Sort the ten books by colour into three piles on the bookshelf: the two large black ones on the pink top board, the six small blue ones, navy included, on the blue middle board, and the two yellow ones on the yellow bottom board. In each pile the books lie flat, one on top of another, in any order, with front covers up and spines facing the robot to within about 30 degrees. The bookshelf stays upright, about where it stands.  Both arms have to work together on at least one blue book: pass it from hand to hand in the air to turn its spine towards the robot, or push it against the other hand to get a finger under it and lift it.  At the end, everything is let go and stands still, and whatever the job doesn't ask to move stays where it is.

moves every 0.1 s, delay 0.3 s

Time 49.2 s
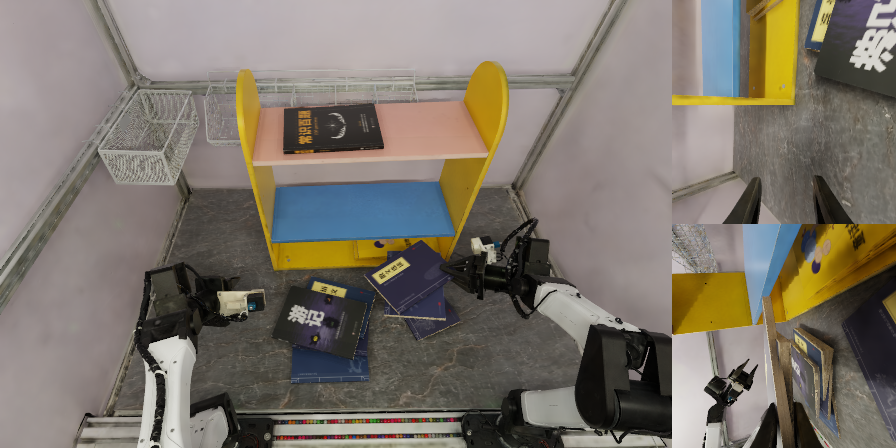C550 R564677365413528541525596486013 L445676350534561571507574433036

hold
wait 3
R507511494502497500490
R515520489505494500490
R524531486504495501490
R527536484502495502490
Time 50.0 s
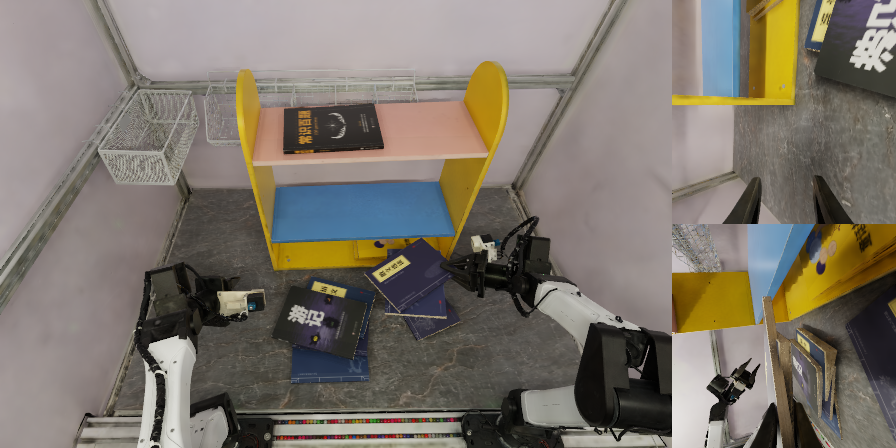C550 R565677366413527541525596488013 L445676350534561571508574433036

R526534485502495503490
R524531487502495503490
R521529488502495504490
R518527488501495504490
R514526490498497506490
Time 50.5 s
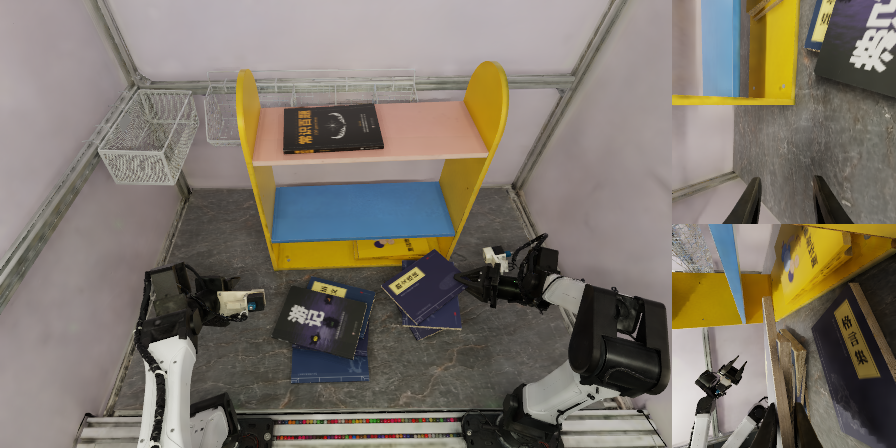C550 R578692365412526541525596492013 L445676350534561571508574433036

R512524493497498506490
R505518492496499506490
R500514492496500506490
R496510490494500507490
R495511489492500508490
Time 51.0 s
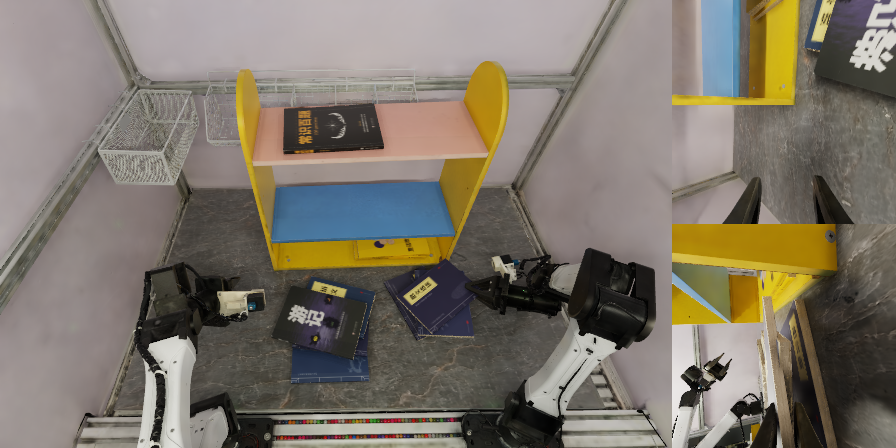C550 R588705367412525539526596497013 L445676350534561571508574433036

R495508490492501507490
R495502490492501507490
R494497490493501506490
R494497489493501507490
R494497490493501507490
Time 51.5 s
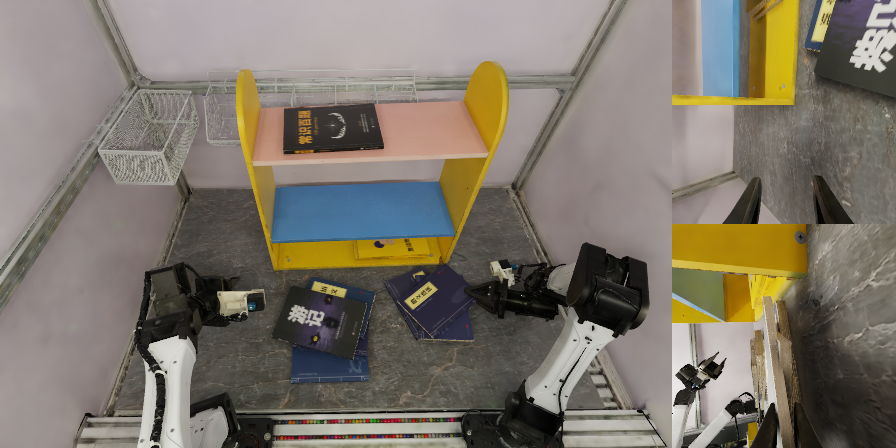C550 R588709367411525539526597497013 L445676350534561571508574433036

R494497490493501507490
R494497489492501506490
R494498490493501505490
R495500491494500504490
R497499495496500503490
